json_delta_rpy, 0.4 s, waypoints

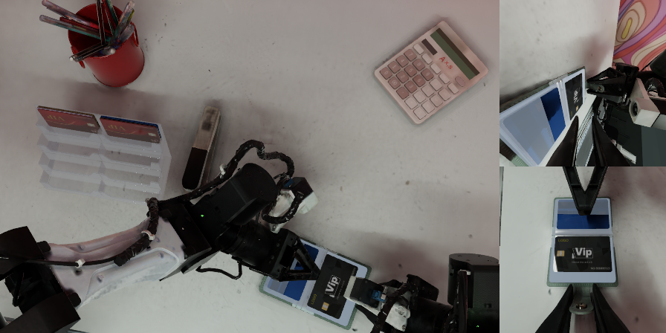R 173 -173 18, 13 62 -77, 97 -22 -2, 27. L 199 -74 56, -21 -83 -52, -12 -50 86, 16. Camera 158 -5 817, 23 6 -97, 18 -98 -1

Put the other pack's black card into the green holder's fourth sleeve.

{"right": {"position": {"x": -8.8, "y": -27.1, "z": 13.3}, "rotation": {"roll": -0.6, "pitch": -0.1, "yaw": 0.4}, "grip": 0.42}, "left": {"position": {"x": -9.5, "y": -2.3, "z": 6.0}, "rotation": {"roll": 23.7, "pitch": -9.2, "yaw": 0.9}, "grip": 0.45}}
